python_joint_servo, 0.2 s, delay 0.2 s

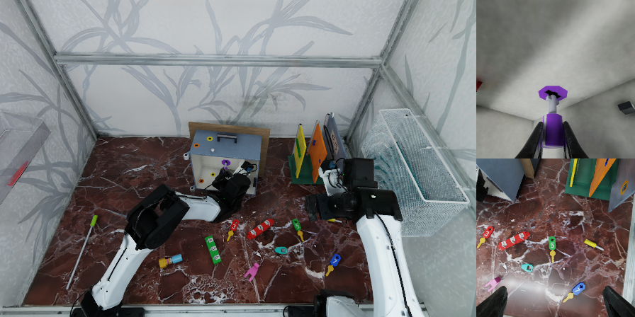R joints -5 60 66 -67 -8 -14, 248 -302 239, 51 10 -86, 18 -98 -1, 93. L joints -46 136 85 25 -54 25, 487 -15 79, 95 16 -27, -9 -69 -72, 19. Camera -151 -43 902, 65 -2 -76, -1 -100 2
right.servo_j([-0.096, 1.055, 1.156, -1.162, -0.146, -0.247])
right.gripper.move(0.093)
left.servo_j([-0.809, 2.377, 1.478, 0.435, -0.934, 0.445])
left.gripper.move(0.019)

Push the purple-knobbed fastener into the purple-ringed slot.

left.servo_j([-0.792, 2.407, 1.532, 0.419, -0.918, 0.455])
left.gripper.move(0.000)
